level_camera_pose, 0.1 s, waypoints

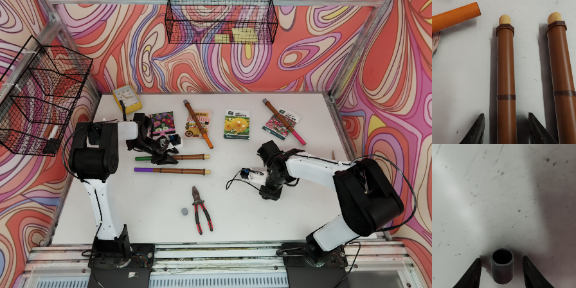R 193 839 363, -9 99 4, 36 -1 93, 45. L -159 838 512, 71 71 3, 3 1 -100, 44. Camera 854, 1 82 57, 100 -1 0
R548710341491599504536499593045 L460710378571571503503501400044

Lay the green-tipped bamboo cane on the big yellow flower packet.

R548709341490599505535499593046 L460710378570571503504501400044
